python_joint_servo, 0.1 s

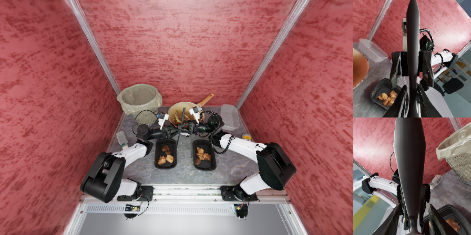R joints 32 93 54 47 -56 46, 289 43 303, 3 100 6, 77 2 -63, 46. L joints -18 84 35 66 65 -53, 273 54 286, 11 -99 11, -78 -2 62, 18. Camera -55 70 798, 63 -1 -77, 0 -100 1
right.servo_j([0.565, 1.630, 0.941, 0.828, -0.980, 0.809])
right.gripper.move(0.046)
left.servo_j([-0.306, 1.468, 0.603, 1.145, 1.128, -0.931])
left.gripper.move(0.018)

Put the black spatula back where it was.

right.servo_j([0.560, 1.633, 0.949, 0.831, -0.994, 0.804])
left.gripper.move(0.000)
